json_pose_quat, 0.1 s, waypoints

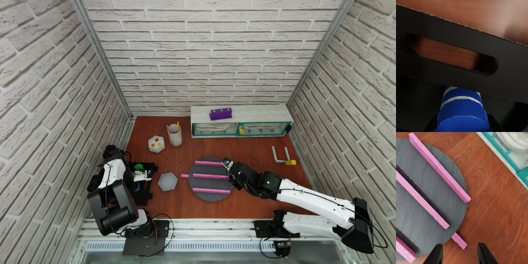R 217 -111 157, 65 17 -74, 61 -70 37, 33. L 192 403 55, 0 1 -100, -97 -25 0, 45. Camera -117 65 879, 63 0 -78, 0 -100 0
{"right": {"position": [0.217, -0.111, 0.157], "rotation": [0.059, 0.851, 0.382, 0.355], "gripper": 0.033}, "left": {"position": [0.192, 0.403, 0.055], "rotation": [0.005, -0.792, 0.611, 0.003], "gripper": 0.045}}

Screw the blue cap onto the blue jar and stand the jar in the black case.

{"right": {"position": [0.207, -0.081, 0.147], "rotation": [0.083, 0.819, 0.420, 0.382]}, "left": {"position": [0.194, 0.403, 0.055], "rotation": [0.012, -0.790, 0.613, -0.001], "gripper": 0.036}}
